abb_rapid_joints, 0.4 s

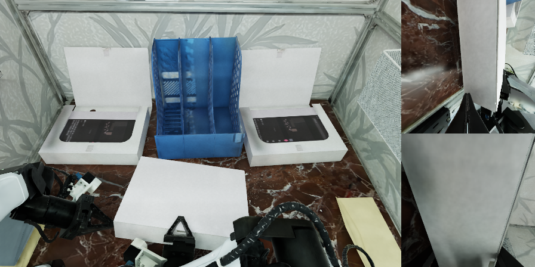R joints 94 124 76 -60 76 25, 140 43 93, 97 -2 -23, 23 -11 97, 62. L joints 18 69 34 -68 47 17, 149 217 103, 7 -76 -65, 7 -64 76, 0. Camera -117 -1 707, 68 -1 -73, 0 -100 1
T_ROB_R: MoveAbsJ [94.3,124.0,75.6,-59.9,76.3,25.2], vmax, fine, tool0;
T_ROB_R: g_MoveTo 62.4;
T_ROB_L: MoveAbsJ [18.1,68.9,34.2,-67.8,47.2,16.7], vmax, fine, tool0;
T_ROB_L: g_MoveTo 0.0;

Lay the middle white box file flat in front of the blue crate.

T_ROB_R: MoveAbsJ [94.3,127.5,74.5,-64.5,76.4,27.2], vmax, fine, tool0;
T_ROB_R: g_MoveTo 21.3;
